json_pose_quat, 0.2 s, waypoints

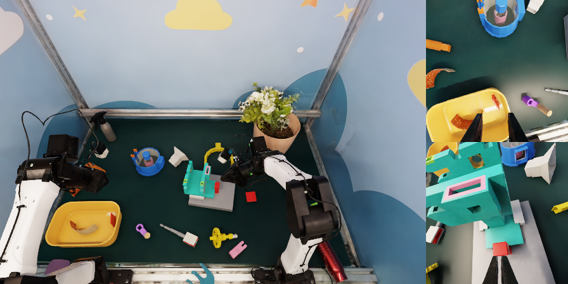R 337 -111 116, 5 79 -61, 94 -25 -25, 7. L 260 307 230, 41 -11 -91, -27 -96 0, 30. Camera -117 -63 898, 63 0 -77, 0 -100 0
{"right": {"position": [0.337, -0.111, 0.116], "rotation": [0.347, -0.744, -0.503, -0.269], "gripper": 0.007}, "left": {"position": [0.260, 0.307, 0.230], "rotation": [0.027, 0.968, -0.131, 0.214], "gripper": 0.030}}

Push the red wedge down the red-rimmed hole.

{"right": {"position": [0.334, -0.102, 0.097], "rotation": [0.331, -0.821, -0.438, -0.158], "gripper": 0.000}, "left": {"rotation": [0.026, 0.968, -0.131, 0.214]}}
